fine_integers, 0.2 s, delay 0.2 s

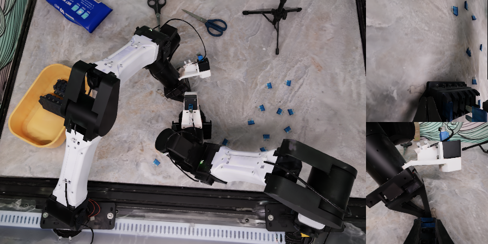R 290 -5 72, 92 1 -39, 1 -100 2, 17. L 331 0 19, -41 -57 -71, -81 -12 57, 0. Camera -2 -5 845, 31 3 -95, 1 -100 -3
29010,-455,7167,26102,342,17340,1725,33115,-3,1854,19049,-13887,30,0

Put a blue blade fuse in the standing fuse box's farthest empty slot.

28909,-400,5956,26195,591,17047,248,33293,928,-83,19517,-14221,-298,0
